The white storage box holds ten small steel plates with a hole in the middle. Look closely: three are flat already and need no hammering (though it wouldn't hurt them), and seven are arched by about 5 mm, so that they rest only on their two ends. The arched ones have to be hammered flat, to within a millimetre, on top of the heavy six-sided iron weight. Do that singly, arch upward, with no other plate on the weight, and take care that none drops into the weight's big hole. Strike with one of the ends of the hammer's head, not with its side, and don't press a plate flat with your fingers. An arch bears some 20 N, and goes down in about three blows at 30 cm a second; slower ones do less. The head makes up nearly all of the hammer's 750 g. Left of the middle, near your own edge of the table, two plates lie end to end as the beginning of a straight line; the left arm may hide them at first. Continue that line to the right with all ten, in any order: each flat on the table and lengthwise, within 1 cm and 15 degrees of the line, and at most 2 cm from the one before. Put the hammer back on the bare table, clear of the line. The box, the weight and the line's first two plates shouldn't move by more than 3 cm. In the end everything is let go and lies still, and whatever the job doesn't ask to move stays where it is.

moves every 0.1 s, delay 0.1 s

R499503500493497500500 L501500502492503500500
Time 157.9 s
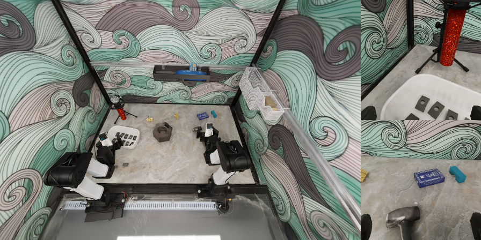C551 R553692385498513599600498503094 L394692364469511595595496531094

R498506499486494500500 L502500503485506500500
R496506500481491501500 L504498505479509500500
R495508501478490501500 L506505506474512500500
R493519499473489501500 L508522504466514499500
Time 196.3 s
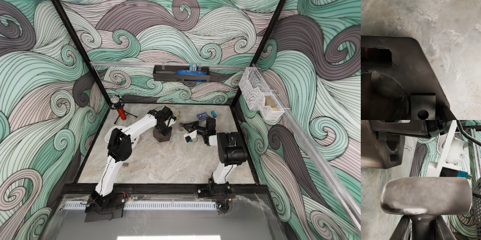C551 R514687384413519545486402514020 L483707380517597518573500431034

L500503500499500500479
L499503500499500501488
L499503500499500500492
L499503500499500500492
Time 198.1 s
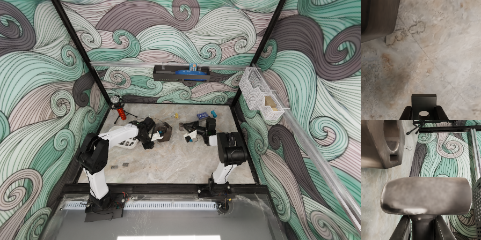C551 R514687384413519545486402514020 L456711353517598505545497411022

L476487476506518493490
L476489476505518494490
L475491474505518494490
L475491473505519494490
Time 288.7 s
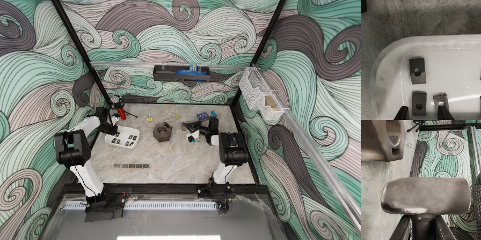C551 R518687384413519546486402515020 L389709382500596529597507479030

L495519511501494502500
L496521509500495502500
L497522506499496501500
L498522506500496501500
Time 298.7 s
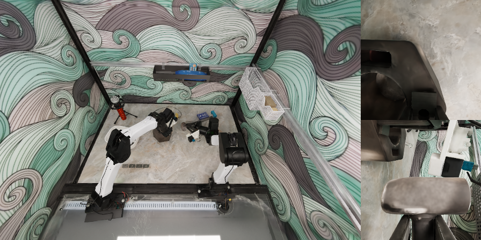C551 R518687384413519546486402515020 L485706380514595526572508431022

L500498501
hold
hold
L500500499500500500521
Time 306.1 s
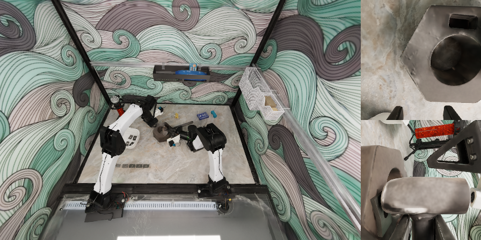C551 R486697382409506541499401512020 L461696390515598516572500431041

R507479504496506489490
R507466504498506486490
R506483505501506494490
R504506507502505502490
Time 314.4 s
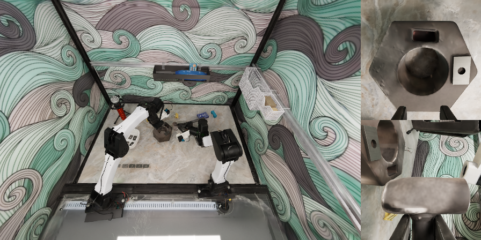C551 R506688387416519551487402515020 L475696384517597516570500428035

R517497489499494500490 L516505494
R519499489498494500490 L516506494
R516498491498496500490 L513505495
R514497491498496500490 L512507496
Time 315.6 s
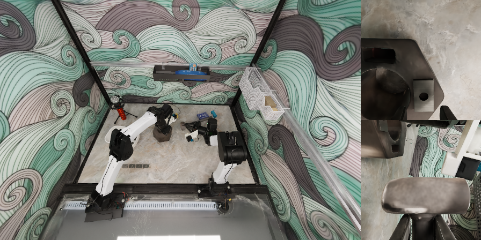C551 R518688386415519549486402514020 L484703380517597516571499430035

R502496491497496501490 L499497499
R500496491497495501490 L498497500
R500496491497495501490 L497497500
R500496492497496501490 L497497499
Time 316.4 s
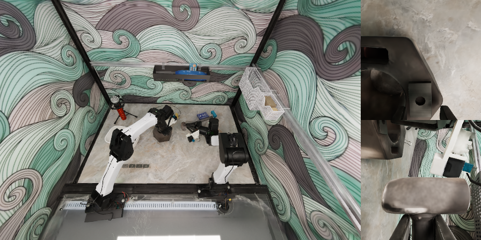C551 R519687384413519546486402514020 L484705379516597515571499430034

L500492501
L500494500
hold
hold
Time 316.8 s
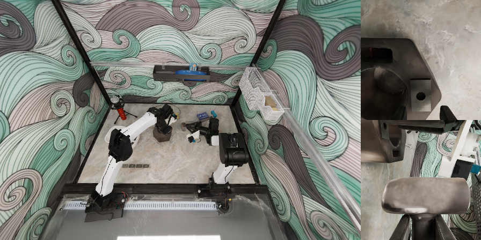C551 R519687384413519545486402515020 L484702380517597517571500430034

R500500502 L499502500
hold
L499502500
hold
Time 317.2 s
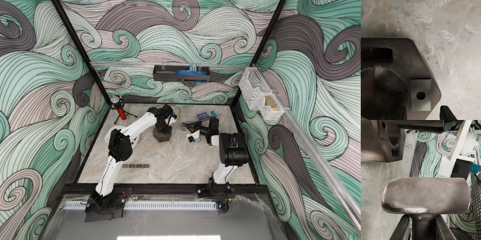C551 R519687384413519545486402515020 L484702379517597517571500430034

hold
L501505502
L501509504500499500500
L502511505
L502513505499498501500
L501516503
L501519502
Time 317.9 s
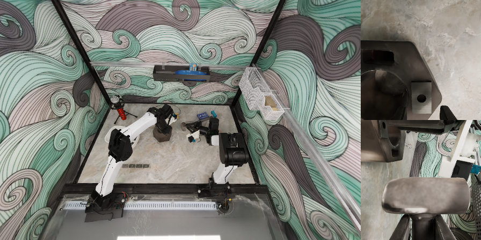C551 R519687384413519545486402515020 L485702380518597518572500431034

L501522502
L500523501
L500520501
L501517501
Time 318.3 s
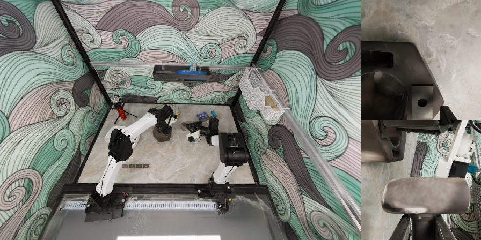C551 R519687384413519545486402515020 L485704381518597519572500431034

L501516501
L500516501
L499516500
L499515500
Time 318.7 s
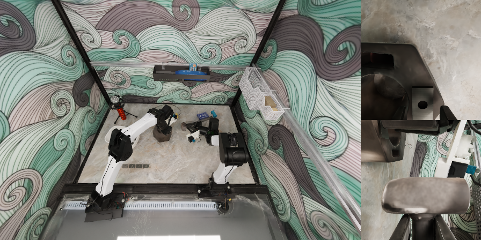C551 R519687384413519545486402515020 L485705381518597519572500431034

L500512500
L500506500
hold
hold
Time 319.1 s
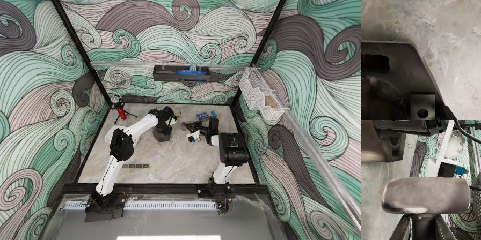C551 R519687384413519545486402515020 L485707381517597517572500431034

L500501500500500500479
L500501500500500500479
L500502500500500500488
L499502499500500500492
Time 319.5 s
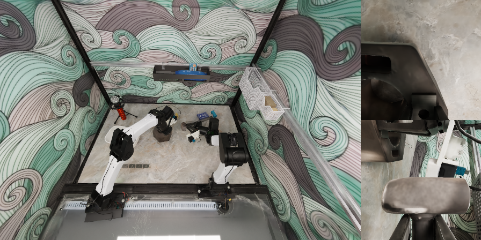C551 R519687384413519545486402515020 L485707381517597518573500431022

L499502499500500500492
L499502499500500500492
L498490493499505500490
L496477488499510500490
L491481475500515501490
L487484464500518500490
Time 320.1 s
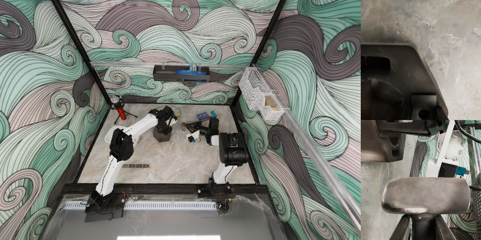C551 R519687384413519545486402515020 L484707380517597518569501428022

L484488454500520499490
L486490455500520498490
L490493459502521497490
L492495458501521497490
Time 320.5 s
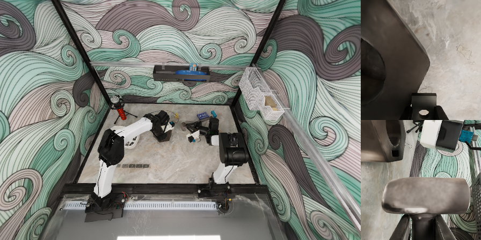C551 R519687384413519545486402515020 L477708367516598513558501418022

L493496457501522496490
L497489462504522493490
L499484465506522492490
L499484466506522492490
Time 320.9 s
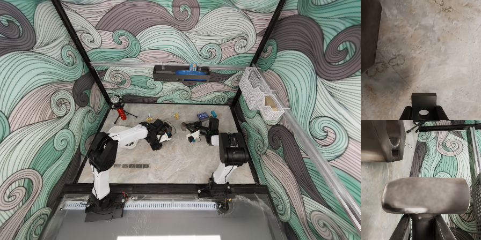C551 R519687384413519545486402515020 L470713351515599505543498410022

L500487466506522492490
L498490464504521493490
L497493464504520493490
L497495464504520493490
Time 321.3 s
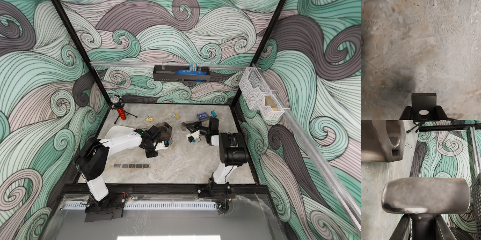C551 R519687384413519545486402515020 L465715339517598502526497404022

L502492476504515493490
L504496481503516493490
L506499486504516493490
L503503483503517494490
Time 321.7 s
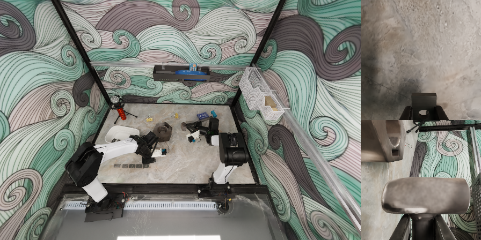C551 R519687384413519545486402515020 L463718332519598501514498401022

L505497487502513494490
L508495494503510493490
L510496498503508493490
L509498497503507493490
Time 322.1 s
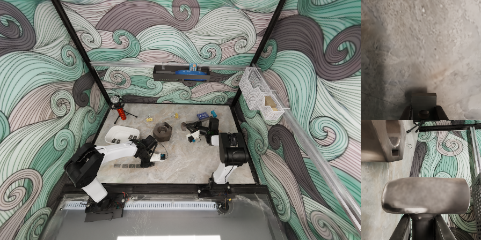C551 R519687384413519545486402515020 L462722329519598499506498400022

L508499496502506494490
L508499496501505495490
L508499496501505495490
L508501496501505495490
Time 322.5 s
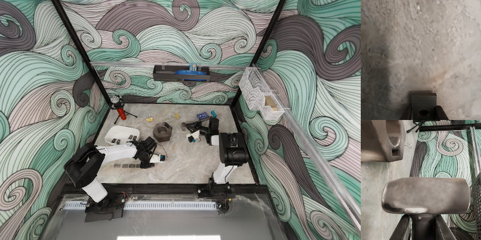C551 R519687384413519545486402515020 L462723328520598500504499400022

L507502494500505496490
L505502493500505496490
L504502492499505497490
L503503492499504498490
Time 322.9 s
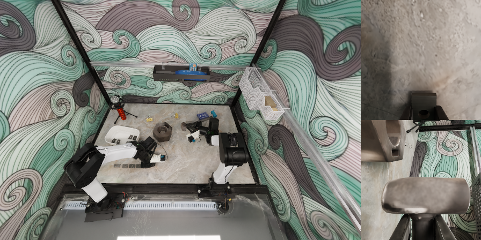C551 R519687384413519545486402515020 L463723329522597501503501400022

L503503492498504498490
L502503492498504498490
L502503492498504498490
L502503492498504499490
L502503492498504499490
L502498492498504499490
L502494492498504499490
L502495492498504499490
L503497493499504498490
L503497493499504498490
L503497493499504498490
L502497493499504498490
L502497493498504498490
L502497493498503498490
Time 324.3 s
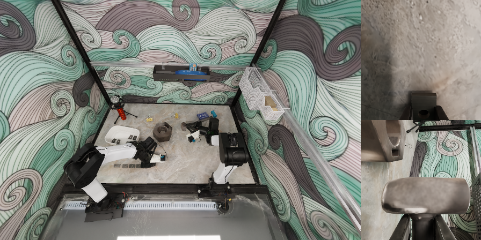C551 R519687384413519545486402515020 L463723329523597501501501400022

L502497494
L501497495
L500497497
L500497499
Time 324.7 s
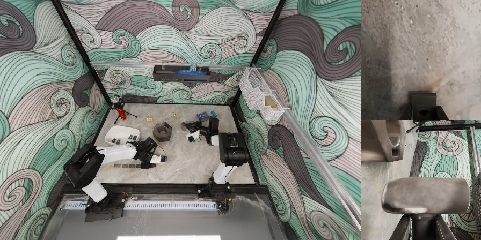C551 R519687384413519545486402515020 L464723327525597499499499400022

L500497500
L501497502
L501498503
L502498503
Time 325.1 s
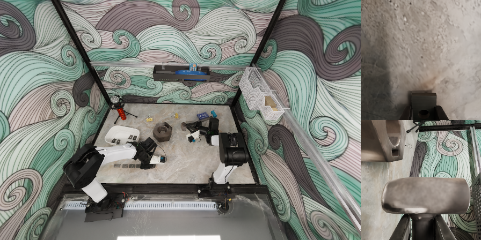C551 R519687384413519545486402515020 L463723326524597498499498400022

L502497504
L502498504
L502498503
L502499503
L502499503
L501499503
L501499503
L501499502
L501499502
L501499502
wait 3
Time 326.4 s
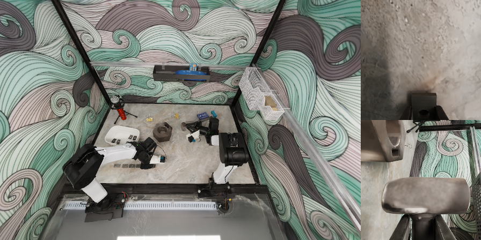C551 R519687384413519545486402515020 L463723326524597498499499400022

hold
hold
hold
L499500500500500501514
L499500500500500501514
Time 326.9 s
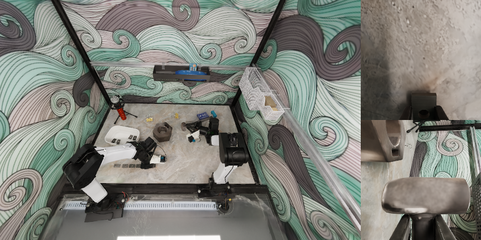C551 R519687384413519545486402515020 L464723327525597499499499400024

L499501500500500501511
hold
L499502499
L499501499
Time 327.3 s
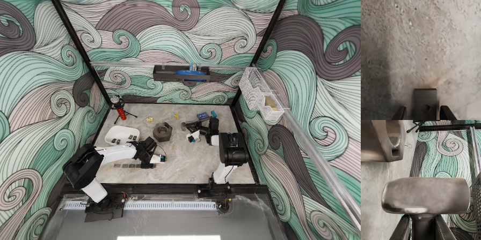C551 R519687384413519545486402515020 L464722327525597499499499400034

L497482501500497500500
L495463503500495500500
L491452510499488500500
L486452514498482500500
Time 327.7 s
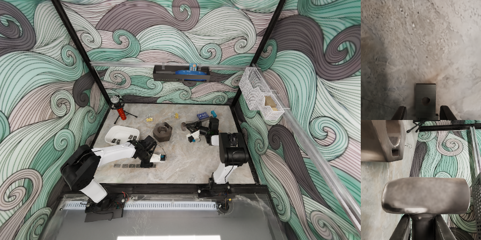C551 R519687384413519545486402515020 L465714329526596502501502400034

L475465516495476502495
L468475516492473503495
L465484520492473503500
L465489524494473502500
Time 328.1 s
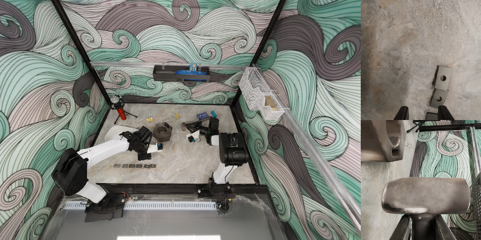C551 R519687384413519545486402515020 L458703337526596506525500403031

L465495527495474502500
L465501529494475502500
L467504531494475501500
L467506532494476501500
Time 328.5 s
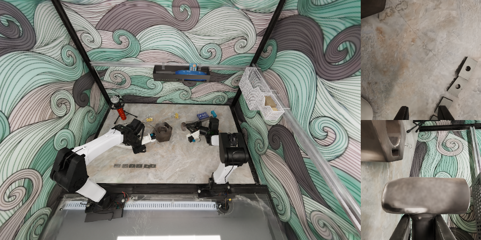C551 R519687384413519545486402515020 L448700347523597511550497413031

L467506531495476501500
L468505532495476501500
L468505532495475501500
L467505532495475501500
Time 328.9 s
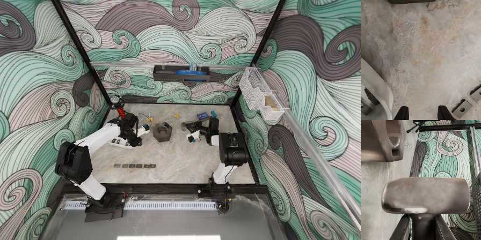C551 R519687384413519545486402515020 L439700359521597514569495428031

L466506531495475501500
L466506530495475500500
L467510530495475500500
L468513529494474500500
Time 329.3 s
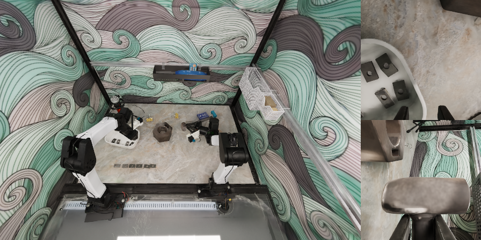C551 R519687384413519545486402515020 L429700370517597517585494447031

L477513518495481501500
L484521510495481501500
L489526503495481500500
L490529503495482500500
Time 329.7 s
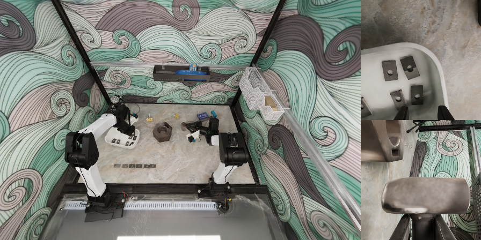C551 R519687384413519545486402515020 L425702375514597517593493464031

L492533500495485500500
L492532499496489501500
L493528499497491501500
L493525500498493501500
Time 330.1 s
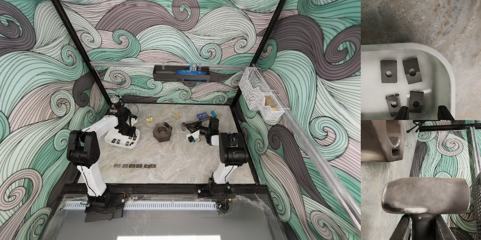C551 R519687384413519545486402515020 L424709375512598517596492475031

L494523499498494501500
L494523498497495501500
L495523498497496501500
L495523497497496501500
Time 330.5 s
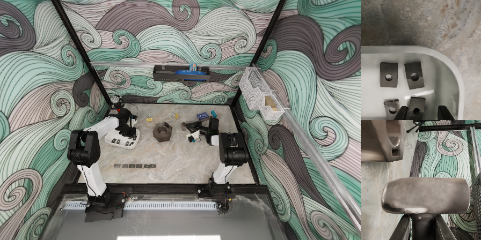C551 R519687384413519545486402515020 L424711376512598518597492478031

L495521496496497501500
L495518496496497501500
L495515496497498501500
L495513496497498501500
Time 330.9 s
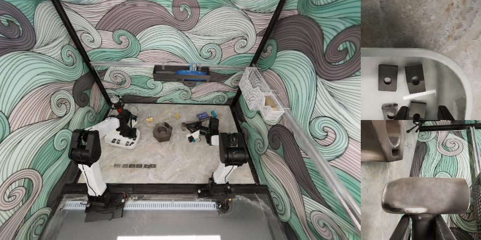C551 R519687384413519545486402515020 L423713376511598517598492480031

L495513496497498501500
L495513495497498501500
L496512495497499500500
L496508496
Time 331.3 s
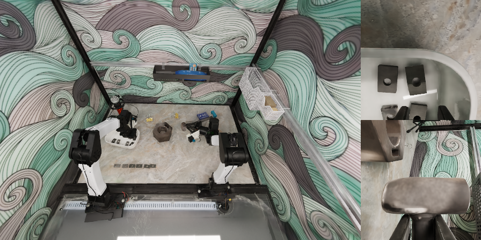C551 R519687384413519545486402515020 L423716375511598516598492481031

L497503499
hold
hold
hold
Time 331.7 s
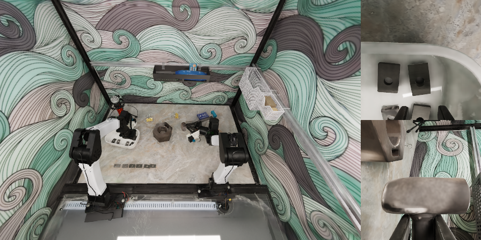C551 R519687384413519545486402515020 L422717375511598515598492482031

hold
L501504506500499500500
L502507512
L502509516500498500500
L502505518
L502501515502498500500
L502501512503498500500
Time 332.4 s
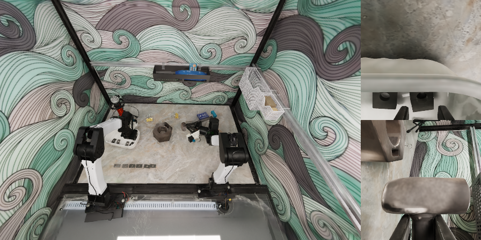C551 R519687384413519545486402515020 L422721378510599513598492483031

L501501509
L501502507
L501504505
L501505504
